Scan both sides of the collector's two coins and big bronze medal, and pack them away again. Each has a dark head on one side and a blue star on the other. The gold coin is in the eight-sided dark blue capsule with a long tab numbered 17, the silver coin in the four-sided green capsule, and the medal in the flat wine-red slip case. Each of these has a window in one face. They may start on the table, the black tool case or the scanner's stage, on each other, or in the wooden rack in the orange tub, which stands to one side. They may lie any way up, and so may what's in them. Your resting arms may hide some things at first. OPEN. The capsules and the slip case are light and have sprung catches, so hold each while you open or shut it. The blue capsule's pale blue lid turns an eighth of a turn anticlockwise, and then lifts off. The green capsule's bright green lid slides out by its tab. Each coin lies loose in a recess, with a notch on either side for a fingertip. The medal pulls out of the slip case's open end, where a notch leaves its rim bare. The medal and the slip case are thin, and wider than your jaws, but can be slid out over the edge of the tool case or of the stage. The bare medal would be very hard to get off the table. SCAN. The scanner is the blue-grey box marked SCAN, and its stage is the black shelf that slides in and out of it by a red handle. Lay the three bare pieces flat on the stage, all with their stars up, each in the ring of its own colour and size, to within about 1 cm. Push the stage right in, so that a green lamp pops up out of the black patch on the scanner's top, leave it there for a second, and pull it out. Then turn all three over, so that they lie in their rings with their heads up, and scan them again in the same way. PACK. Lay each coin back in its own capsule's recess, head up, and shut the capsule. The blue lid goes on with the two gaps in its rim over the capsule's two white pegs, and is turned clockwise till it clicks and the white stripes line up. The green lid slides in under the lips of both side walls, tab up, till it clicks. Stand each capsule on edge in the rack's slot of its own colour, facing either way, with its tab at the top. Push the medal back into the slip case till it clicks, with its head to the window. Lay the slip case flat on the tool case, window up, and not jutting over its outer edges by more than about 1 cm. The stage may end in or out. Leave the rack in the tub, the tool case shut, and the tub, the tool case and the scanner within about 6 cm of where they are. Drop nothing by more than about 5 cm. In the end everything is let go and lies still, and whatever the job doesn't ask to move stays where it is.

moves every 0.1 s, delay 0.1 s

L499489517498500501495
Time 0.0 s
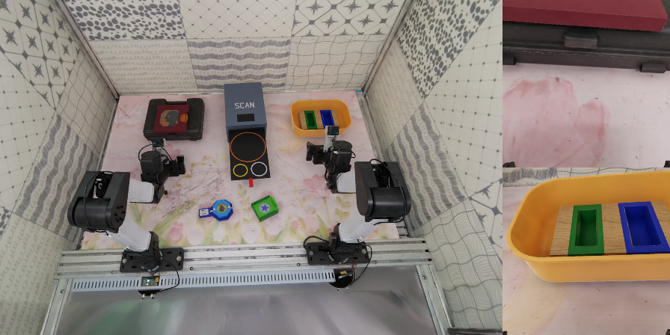C560 R569717399490542590599507508090 L423725388502554584600491503091

L498477535497500501495
L497466551496500502492
L496466553494500502494
L495478546490500503492
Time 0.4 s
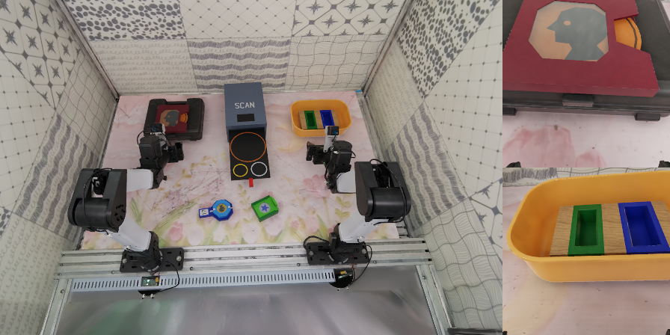C560 R569717399490542590599507508090 L423712404501551586600492503082

L496486542486500503494
L496492538486501504500
L495494534487501504500
L494499526488500504500
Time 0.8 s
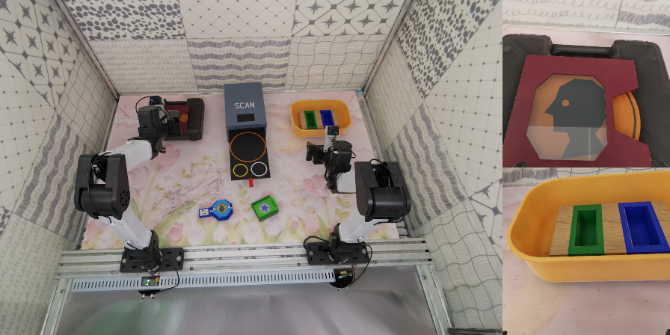C560 R569717399490542590599507508090 L422703422500557582600494504076

L494505515489500503500
L493509513489500503500
L493510512490500503500
L492509515491500503500
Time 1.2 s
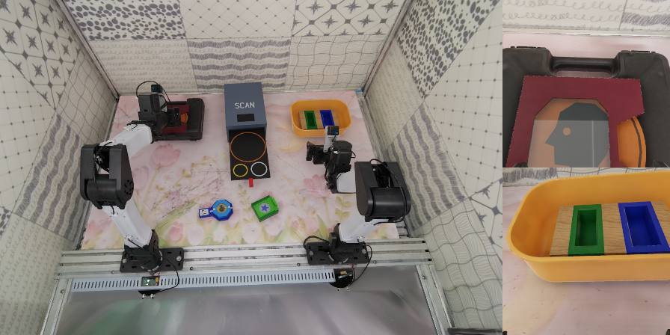C560 R569717399490542590599507508090 L421703427500564577600496504076

L493508513492501503500
L493507511493501503500
L494506509494500502500
L494506508494500502500
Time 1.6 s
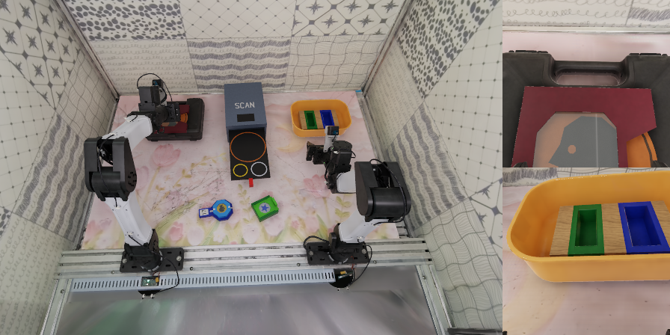C560 R569717399490542590599507508090 L420704431499567574600497503076

L494506508495500502500
L494505509495500502500
L494505507496500502500
L495504505497500502500
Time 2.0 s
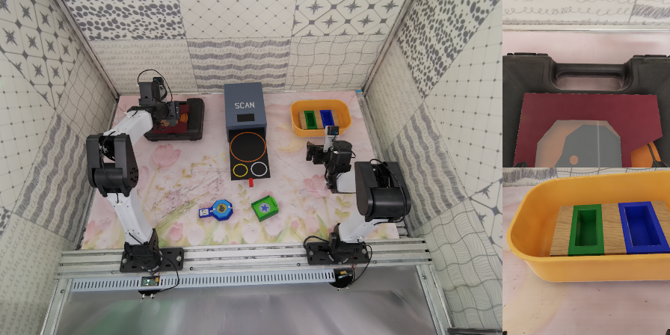C560 R569717399490542590599507508090 L420705433499569572600498503076

L495504502497500502500
L495503502
L495502503
L495502503
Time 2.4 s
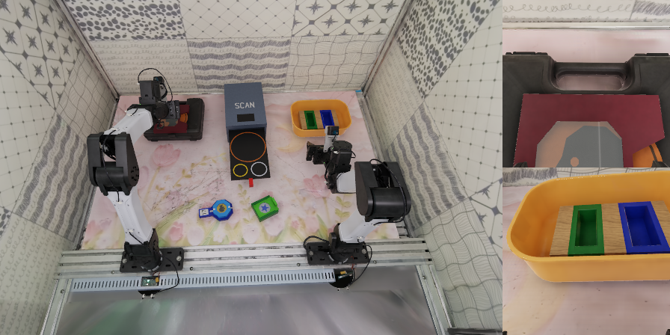C560 R569717399490542590599507508090 L419705433499571571600499503076

L496503502
L497502500
hold
hold
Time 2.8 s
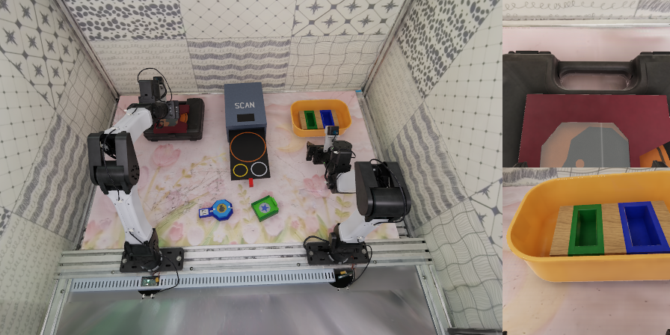C560 R569717399490542590599507508090 L418706434498572570600500503076

hold
hold
L503503513
L506506525501501500500
L507510535
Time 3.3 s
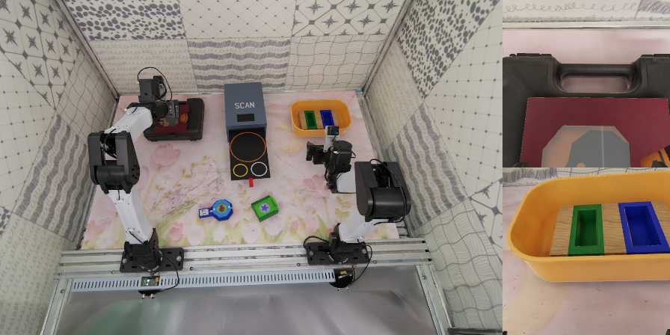C560 R569717399490542590599507508090 L418706439498570571600500503076

L508514535
L508513533
L508511531
L507509520
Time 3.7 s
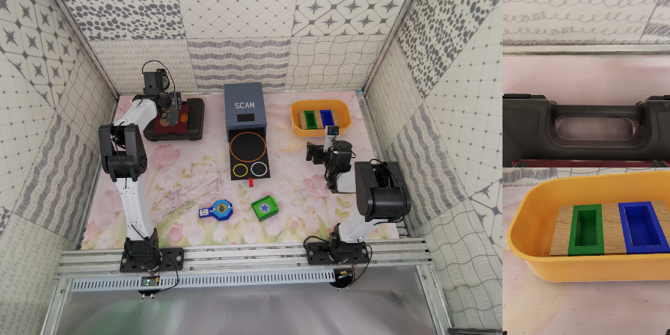C560 R569717399490542590599507508090 L418709450497570571600500503076

L507510515
L507512512497501499500
L508512514
L508511509
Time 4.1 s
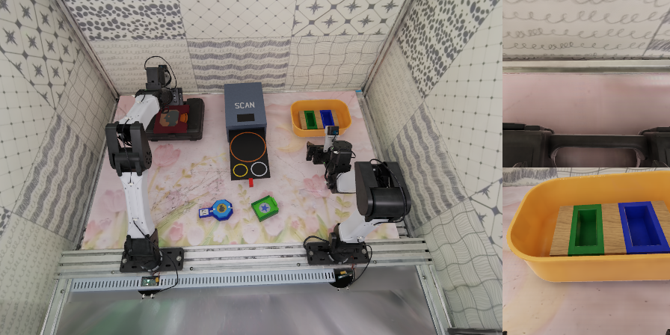C560 R569717399490542590599507508090 L418711457497570572600500504076

L508514501497501499500
L507514497
L507514497
L507516497
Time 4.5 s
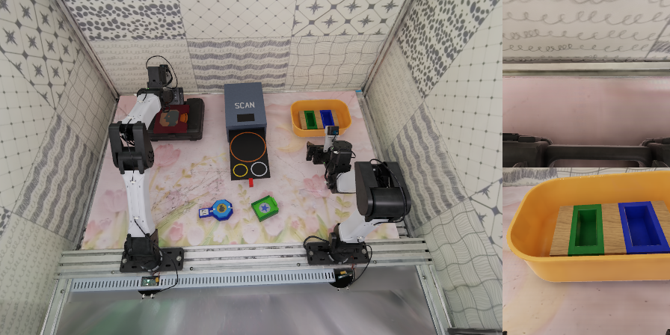C560 R569717399490542590599507508090 L418713458497571571600500504076

L507519497
L507519497
L507518497
L507515498
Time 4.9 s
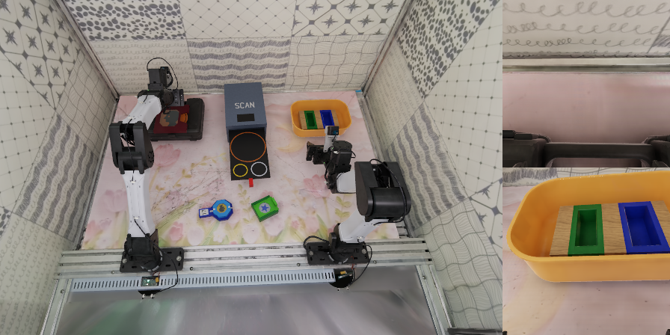C560 R569717399490542590599507508090 L418715457497571570600500504076

L507512498
L507509499
L507509498
L507510498
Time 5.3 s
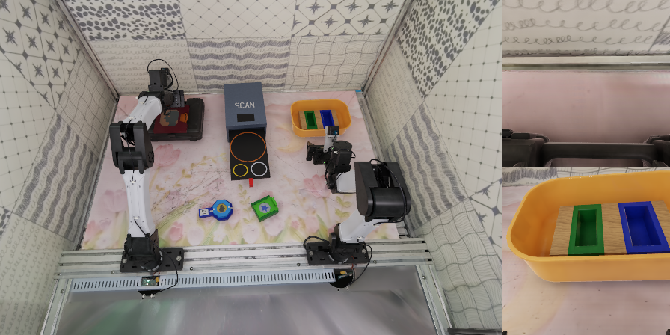C560 R569717399490542590599507508090 L418716457497571570600500504076

L507510498
L507508498
L506506499
L503503500
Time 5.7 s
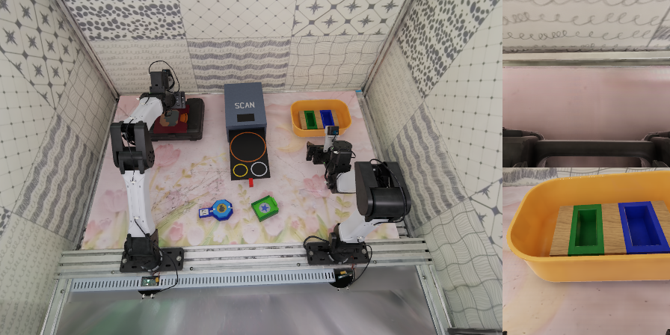C560 R569717399490542590599507508090 L420718457498571570600500503076

hold
hold
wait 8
L500501494
L500501488
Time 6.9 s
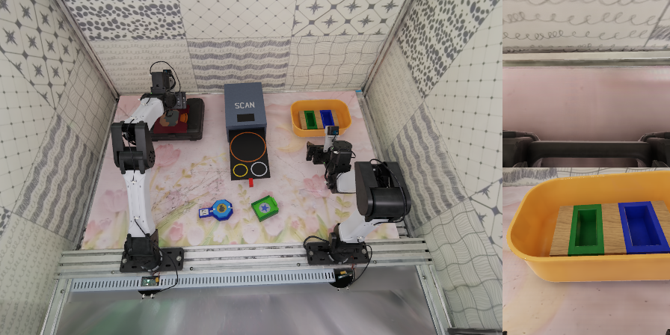C560 R569717399490542590599507508090 L420718457498571570600500503076

L500502482
L500502475
L499502473496500500500
L499502472495500500500
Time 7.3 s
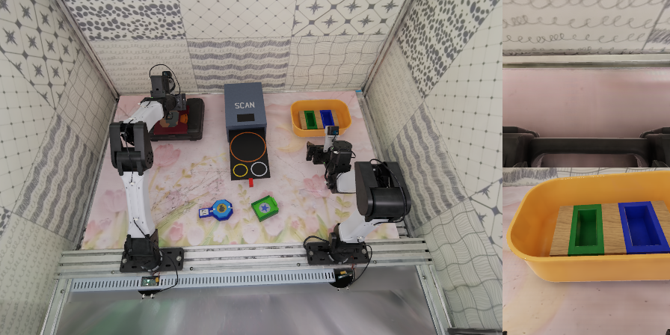C560 R569717399490542590599507508090 L420717454498568574600500503076

L499503476495500500500
L500504477494501500500
L499504478494501501500
L500505477494501501500
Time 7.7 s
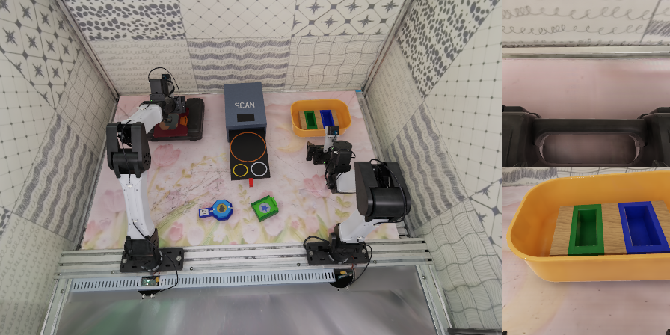C560 R569717399490542590599507508090 L420717451498567574600499503076

L500505478494501501500
L500504478494500501500
L499504477493500501500
L499504477493500501500
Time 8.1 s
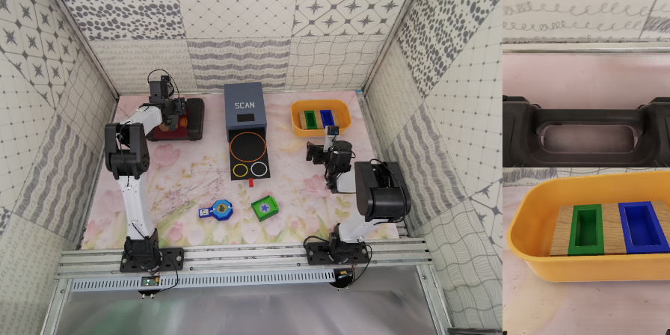C560 R569717399490542590599507508090 L420717449498567574600499503076

L499504480493500501500
L499504482494500501500
L499504484494501501500
L499504484494501501500
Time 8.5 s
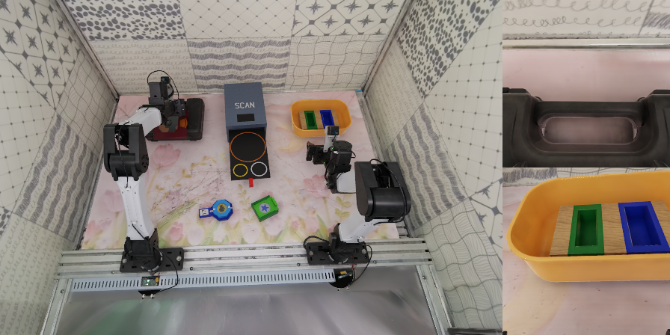C560 R569717399490542590599507508090 L420717448498567574600499503076

L499504484493500501500
L500504484493501501500
L500504486494500501500
L499504490495500501500
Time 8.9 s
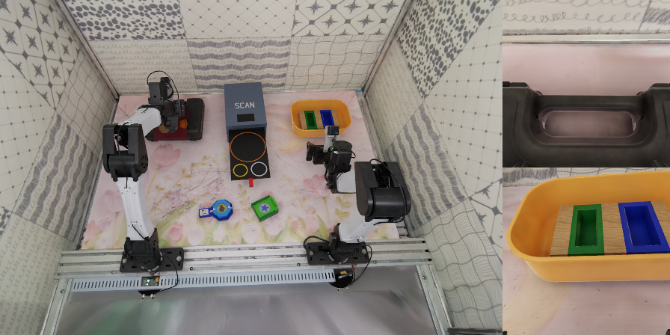C560 R569717399490542590599507508090 L420717446499569573600499503076

L499504493497500501500
L500503497
L500503498
L500503499
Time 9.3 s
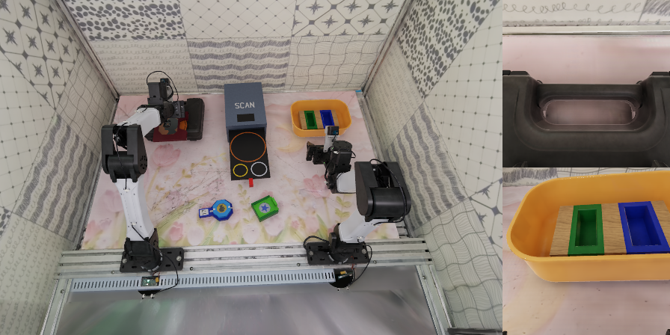C560 R569717399490542590599507508090 L420717444499570571600499503076

L500503499
L500503499
L500503499
L500503499
L500502499
L500503499
L500502499
L500502499
L500487503
L500472507
L500456508
L500441511
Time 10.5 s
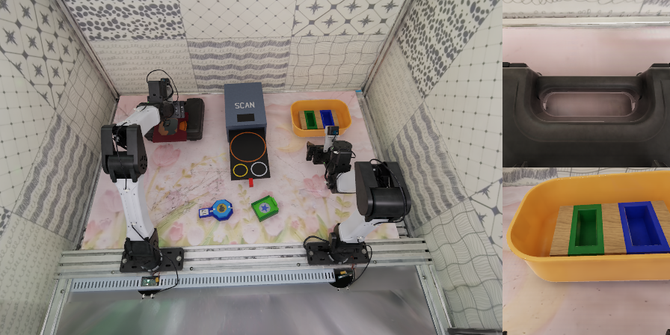C560 R569717399490542590599507508090 L420716442499576565600500502076

L497436512509502502500
L494437510514504504500
L491447503519508509500
L490449501524512512500
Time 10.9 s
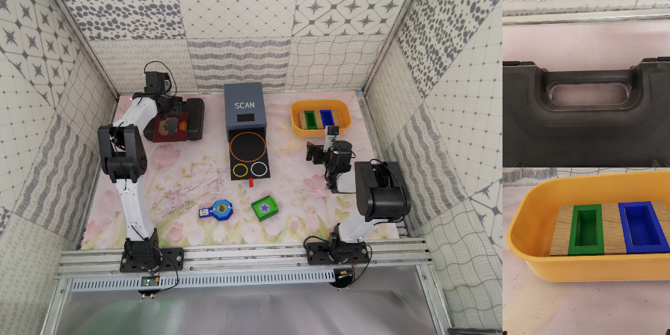C560 R569717399490542590599507508090 L420711437499578562600505496076

L490450502528515514500
L488446509533516514500
L487444513536516514500
L488441514537517515500
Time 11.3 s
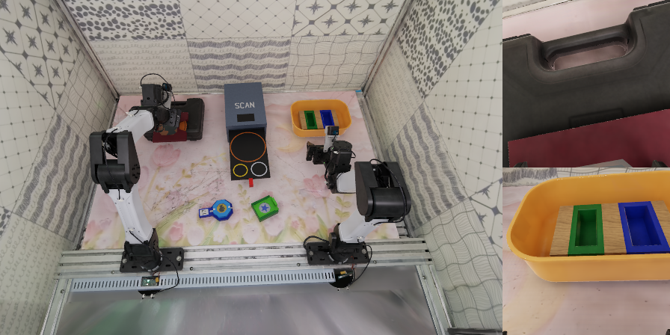C560 R569717399490542590599507508090 L418713429499575567597517483076

L490438515538518515500
L491439513537519515500
L490441511536519516500
L490442509536519516500
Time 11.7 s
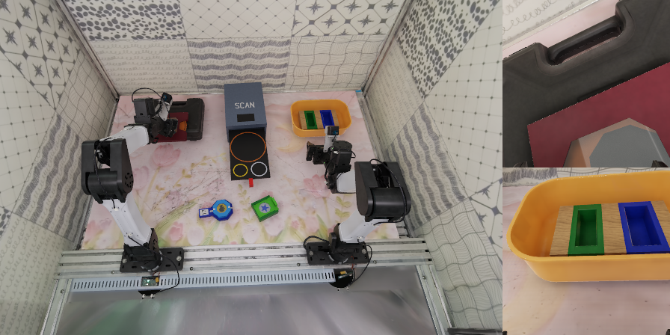C560 R569717399490542590599507508090 L415712424502563578589534470076

L491444506535519517500
L492446504535519517500
L492448502534520517500
L492450500533520518500
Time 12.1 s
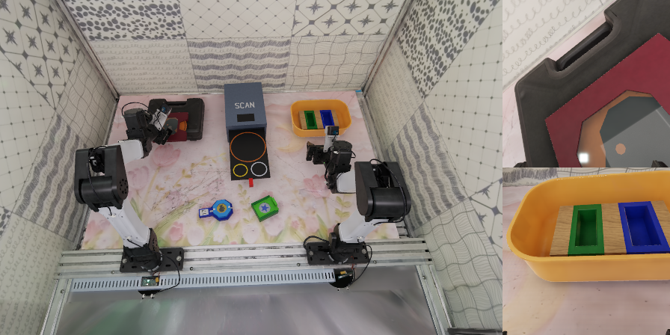C560 R569717399490542590599507508090 L413710419509550586577551462076

L492451498532520518500
L492453495531519519500
L493455494531519519500
L493456492531520520500
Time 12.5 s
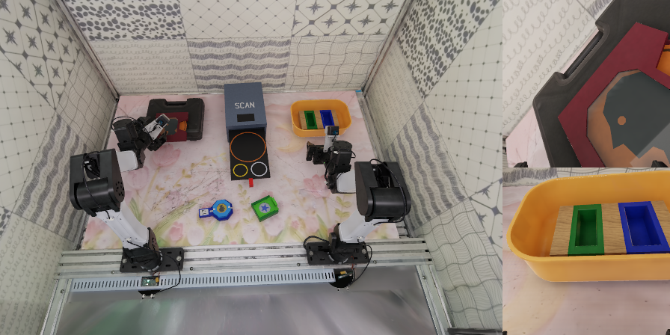C560 R569717399490542590599507508090 L410708413519539590562567458076

L493458491531520520500
L493459490530520520500
L494460489530520521500
L494462488530521521500
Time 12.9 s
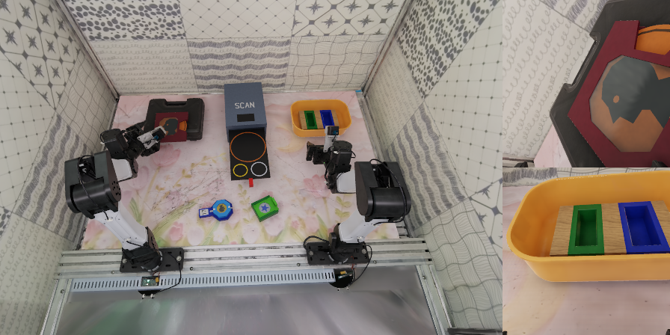C560 R569717399490542590599507508090 L407707407529529591543581460076

L495464486529521521500
L495466486529521521500
L496467485529521522500
L496470484529522522500
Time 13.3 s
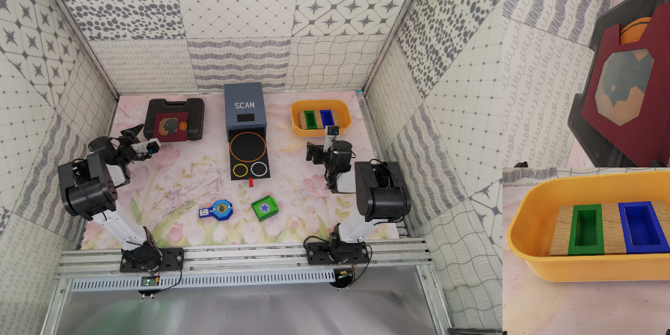C560 R569717399490542590599507508090 L405705401540521589524592468076

L496473483528522522500
L496476482528522522500
L497482483526521521500
L496489484525520520500
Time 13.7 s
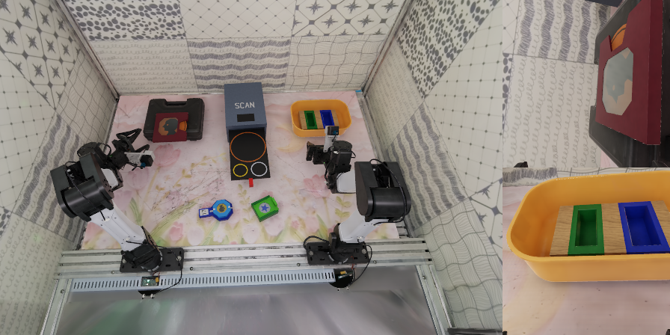C560 R569717399490542590599507508090 L403704394552515584503598481076

L498495491520515515500
L498497497516511511500
L498495502514507509500
L496492504513505507500
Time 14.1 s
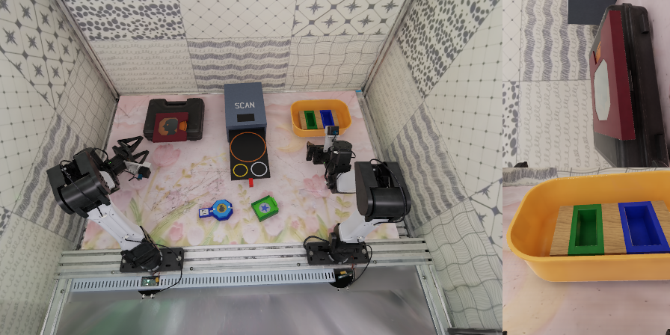C560 R569717399490542590599507508090 L403709391559514579494599487076

L495491505512504507500
L494491505512503506500
L494491505511503505500
L494492505511502505500
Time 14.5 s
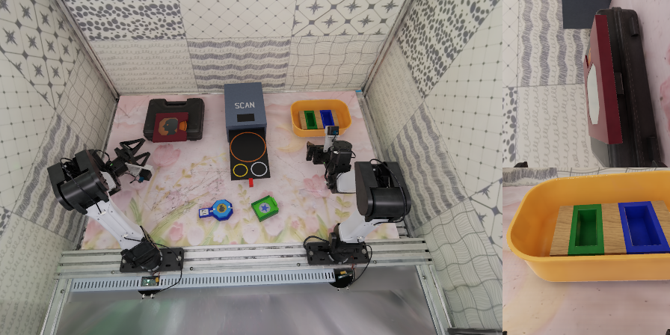C560 R569717399490542590599507508090 L404712391560513579493599489076

L494490505511502505500
L494487505511502505500
L494484505510502505500
L494484505510502504500
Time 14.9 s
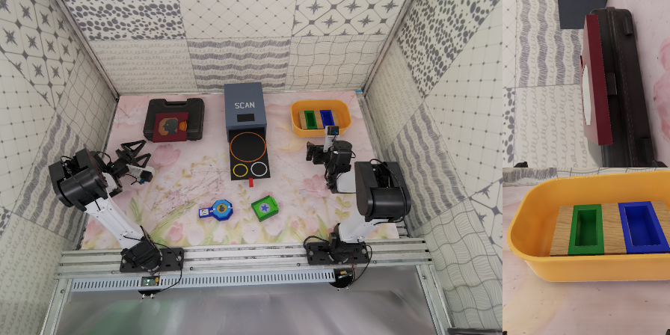C560 R569717399490542590599507508090 L404713391560513579492599490076

L494484505510502504500
L494485505509502504500
L495487505507501503500
L496490505505501503500
